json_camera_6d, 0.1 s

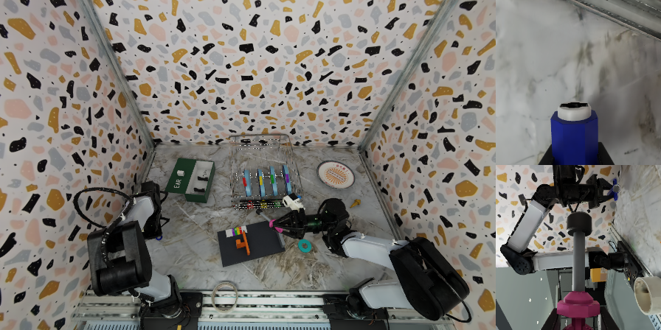R 93 198 711, -100 6 -3, 1 66 75, 29. L -377 264 832, -35 65 68, -37 -76 53, 28. Camera 870, 2 -64 -77
{"right": {"position": [0.093, 0.198, 0.711], "rotation": [-0.064, -0.746, 0.663, 0.012, 0.664, 0.748], "gripper": 0.029}, "left": {"position": [-0.377, 0.264, 0.832], "rotation": [-0.861, 0.068, -0.504, -0.372, -0.761, 0.532], "gripper": 0.028}}

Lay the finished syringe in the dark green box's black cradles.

{"right": {"position": [0.093, 0.198, 0.711], "rotation": [-0.064, -0.747, 0.662, 0.012, 0.663, 0.749], "gripper": 0.017}, "left": {"position": [-0.348, 0.168, 0.854], "rotation": [-0.925, 0.013, -0.379, -0.119, -0.959, 0.258], "gripper": 0.016}}
